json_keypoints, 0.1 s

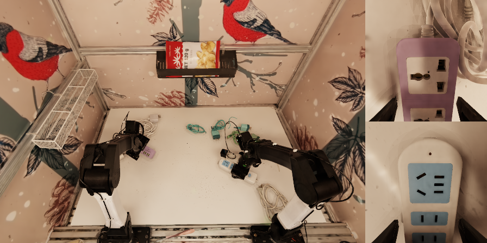R 284 -202 21, 8 15 -99, 86 -51 -1, 78. L 412 295 31, 41 -3 -91, 79 -49 37, 75. Camera -119 68 882, 64 0 -77, -1 -100 -1
{"right": {"points": [274.3, -220.2, 139.4, 241.7, -177.4, 21.5, 325.7, -227.4, 20.7]}, "left": {"points": [362.2, 298.5, 140.6, 449.0, 271.5, 49.0, 374.2, 318.4, 13.7]}}

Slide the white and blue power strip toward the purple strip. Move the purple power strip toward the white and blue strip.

{"right": {"points": [271.7, -221.1, 137.2, 240.1, -179.8, 18.8, 322.6, -230.0, 18.6]}, "left": {"points": [362.1, 298.5, 140.8, 448.6, 272.3, 48.9, 374.7, 318.6, 14.1]}}
